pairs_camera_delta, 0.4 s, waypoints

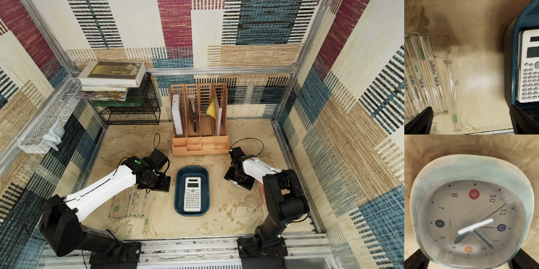R 188 248 943, 6 55 84, 89 35 -30, 89. L -201 235 832, 5 49 87, 99 5 -9, 90. Camera 915, -1 -63 -77

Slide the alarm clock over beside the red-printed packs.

R: position x=-17 y=+29 z=-31 rotation rx=+1.7 ry=+9.8 rz=+8.9 grip=-11 | L: position x=+58 y=+1 z=+6 rotation rx=+6.3 ry=+4.8 rz=+2.8 grip=+2
